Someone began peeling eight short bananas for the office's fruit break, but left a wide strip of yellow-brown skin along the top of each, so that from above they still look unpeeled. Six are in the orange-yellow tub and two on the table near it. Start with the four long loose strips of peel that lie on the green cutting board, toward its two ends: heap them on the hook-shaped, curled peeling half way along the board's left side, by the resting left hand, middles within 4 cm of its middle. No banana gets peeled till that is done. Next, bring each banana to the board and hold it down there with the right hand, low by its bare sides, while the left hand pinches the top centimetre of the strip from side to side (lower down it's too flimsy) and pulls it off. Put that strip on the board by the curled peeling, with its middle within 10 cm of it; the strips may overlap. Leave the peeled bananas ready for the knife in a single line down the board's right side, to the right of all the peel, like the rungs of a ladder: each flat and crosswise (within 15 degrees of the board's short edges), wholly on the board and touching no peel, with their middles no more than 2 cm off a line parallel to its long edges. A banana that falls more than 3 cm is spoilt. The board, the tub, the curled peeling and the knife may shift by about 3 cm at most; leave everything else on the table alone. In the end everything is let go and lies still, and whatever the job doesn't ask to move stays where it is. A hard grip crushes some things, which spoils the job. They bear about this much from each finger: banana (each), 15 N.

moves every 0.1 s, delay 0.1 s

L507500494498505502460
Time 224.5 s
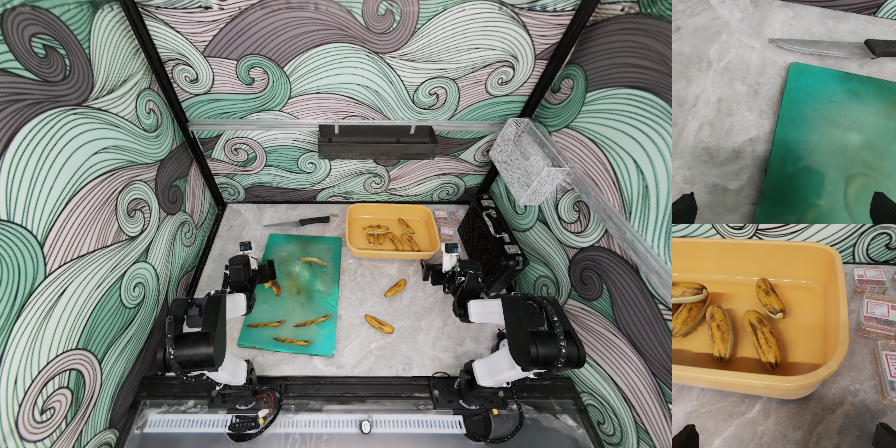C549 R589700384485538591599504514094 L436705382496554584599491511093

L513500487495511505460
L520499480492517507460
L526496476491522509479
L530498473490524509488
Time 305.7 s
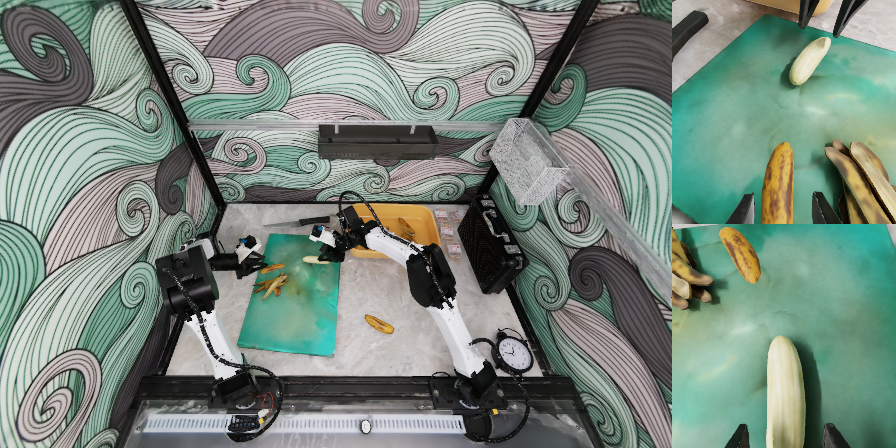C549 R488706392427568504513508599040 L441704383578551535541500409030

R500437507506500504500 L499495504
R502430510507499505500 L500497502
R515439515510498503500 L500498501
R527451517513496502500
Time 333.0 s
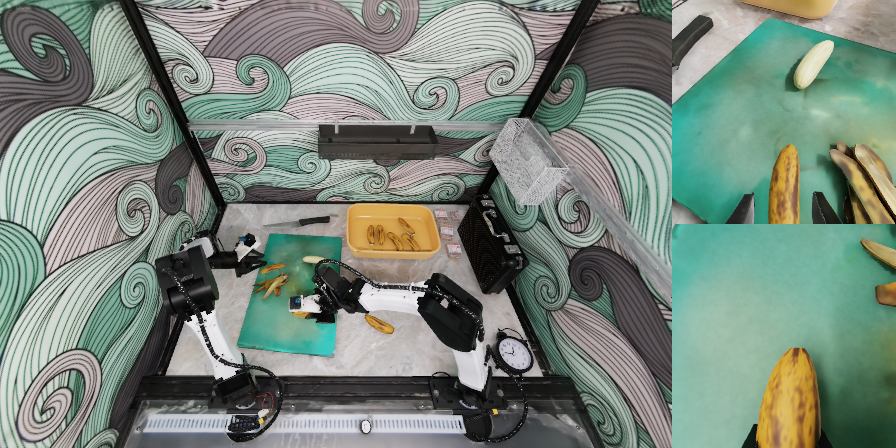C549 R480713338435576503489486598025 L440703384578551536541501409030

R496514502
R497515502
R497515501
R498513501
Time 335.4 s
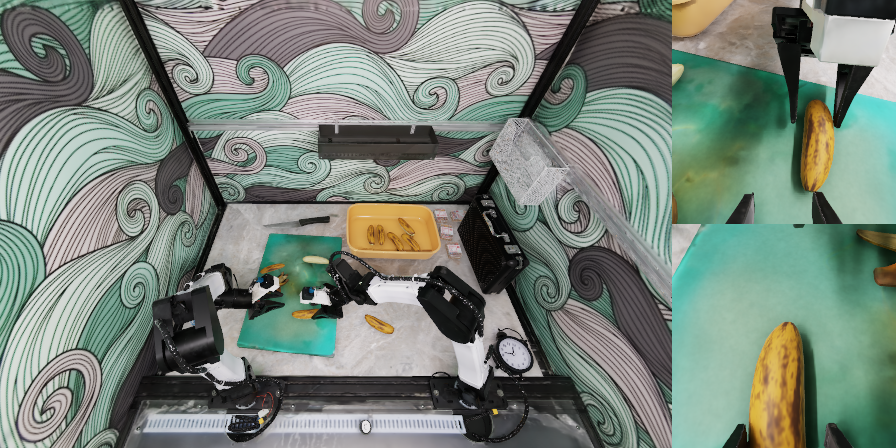C549 R484714340427567489487501599041 L462700344584551521524500403030

R502502496499498502500 L512513488501503499500
R503504495 L510509492
R502505495 L508507495
R502506495 L507507495501501499500
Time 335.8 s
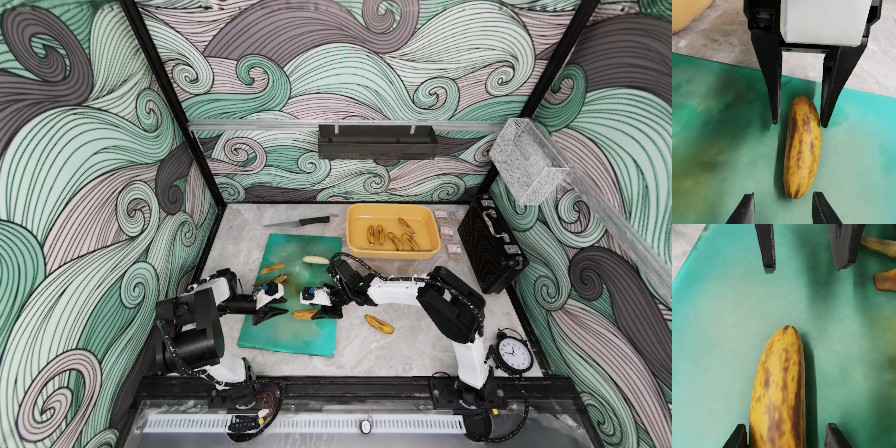C549 R484714340426566490486500599041 L465704341584551519522501402030

R503507496498498500500 L508507494
R504509495497498499500 L508507495
R504510495497498499500 L508507495499501498500
R504510494497498499500 L507507495
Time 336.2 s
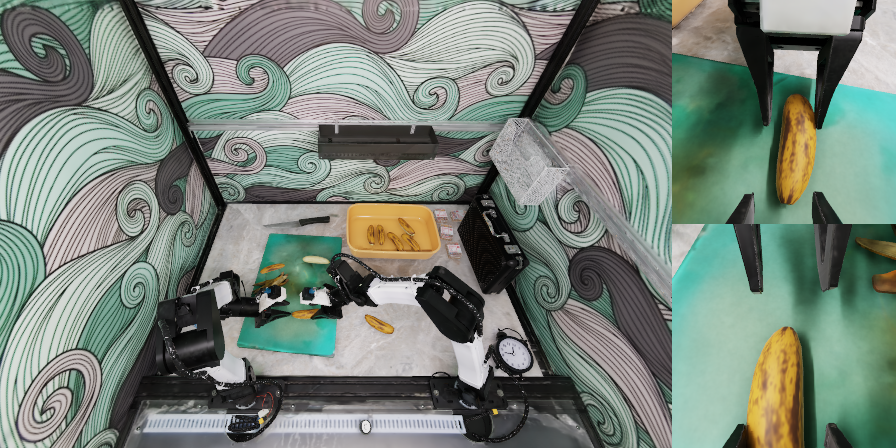C549 R484715340425566490486500599041 L467706340584551519521502402030

R504508495497498499500 L506505496
R504506495498498499500 L505503496
R503505495498498499500 L504502497
R503504495498498499500 L503501497
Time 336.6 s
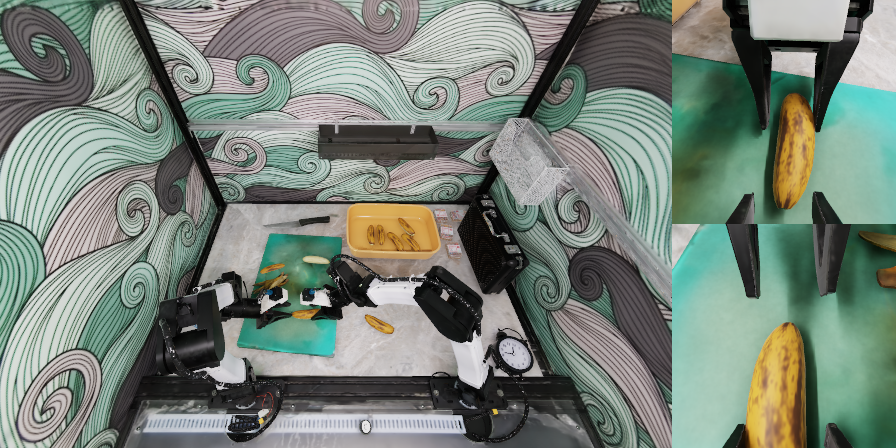C549 R484715340425566490486500599041 L467707340584551519520503402030

R504504495498498499500 L503501496
R503504495498498499500 L504501496
R503505495 L503502496
R503504497 L502502497
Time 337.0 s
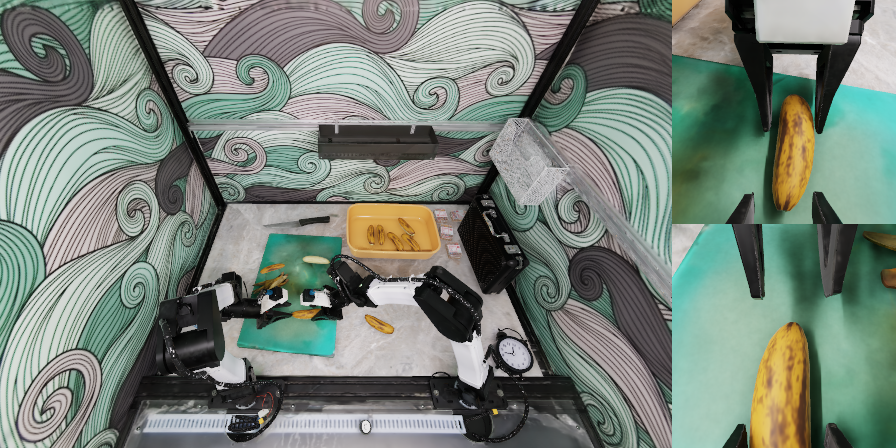C549 R484716340425565488485501599041 L468707339585550518520502402030

R503503498
R502501499
R501501499
hold
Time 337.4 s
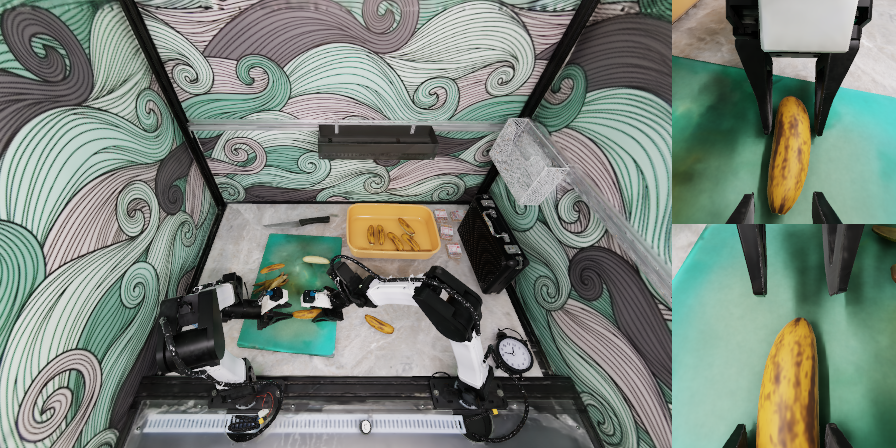C549 R484717339426566487484502599041 L468707339585550518520501402030

hold
hold
R500500500500501500495
R500499500500501500495
R500499501500501500495
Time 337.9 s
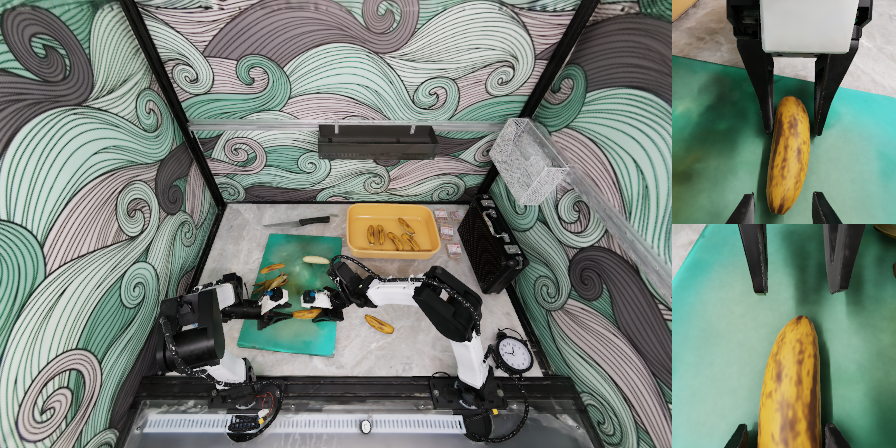C549 R485717338426566486484502599037 L468707339585550518520501402030

R499498502500501501495
R499498502500500501495
R498498501500500501495
R498498501500500501495
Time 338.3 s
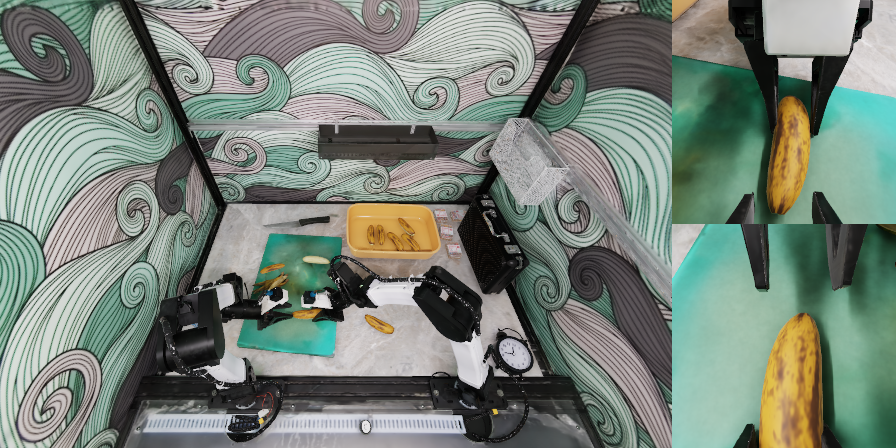C549 R485717338426566486484502599031 L468707339585550518520501402030

R498498501500500501495
R499498501500500501495
R499498501500500501495
R499498501500500501495
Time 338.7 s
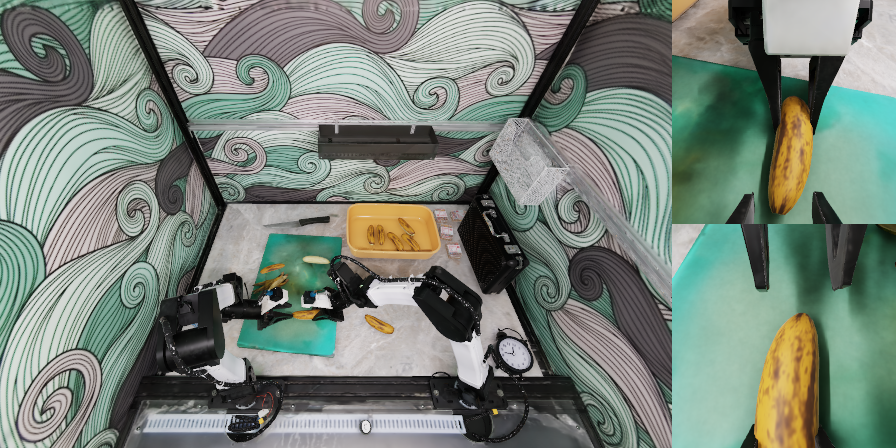C549 R485717338426566486484502599025 L468707339585550518520501402030

R499498501
R499498501
R499498501
R499498501
R499498501
R499499501
hold
R499501501 L507500500499506498500
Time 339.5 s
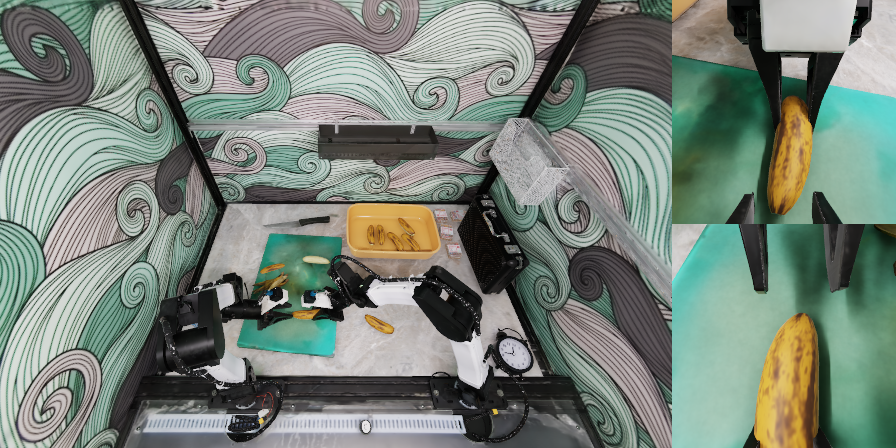C549 R485717339426566486484502599024 L468707339585550518520501402030

R499502500 L514501501498510495500
R499502500 L519500503497514493500
R500502500 L518497505499514492500
R500502500 L515495504500512492500
